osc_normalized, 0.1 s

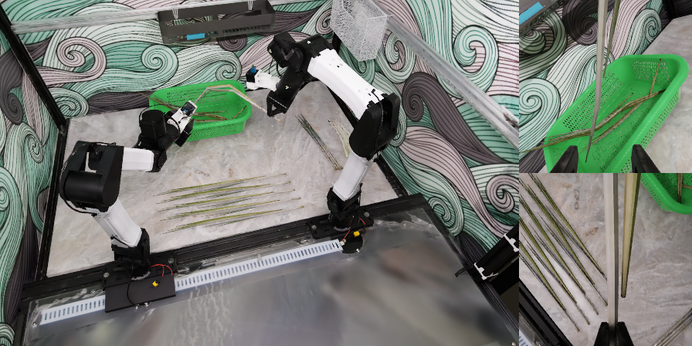R 261 -148 275, 25 33 -91, 79 -61 -1, 6. L 391 99 203, 83 -53 -17, -53 -64 -55, 41. Camera -509 94 929, 63 -17 -75, -26 -97 0

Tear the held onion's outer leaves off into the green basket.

[0.000, 0.000, 0.000, 0.000, 0.000, 0.000, 0.93, 0.000, 0.000, 0.000, 0.000, 0.000, 0.000, 0.09]
